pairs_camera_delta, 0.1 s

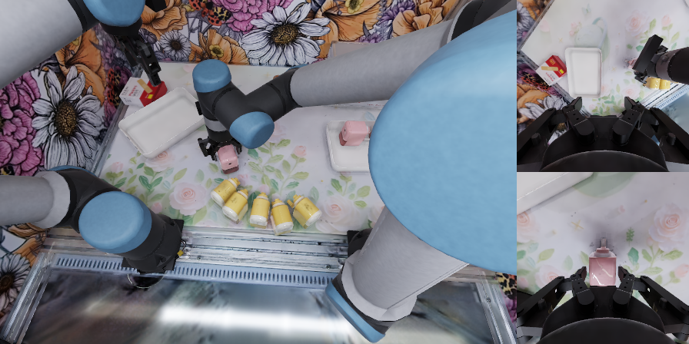R -97 -56 727, -1 47 88, 94 -30 17, 64. L -265 -234 559, -3 48 88, 70 63 -32, 85. Camera 689, 0 -47 -88

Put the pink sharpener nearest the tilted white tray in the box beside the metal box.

R: position x=+1 y=+3 z=+4 rotation rx=-0.1 ry=+0.1 rz=+0.1 grip=+1 | L: position x=+0 y=+0 z=+0
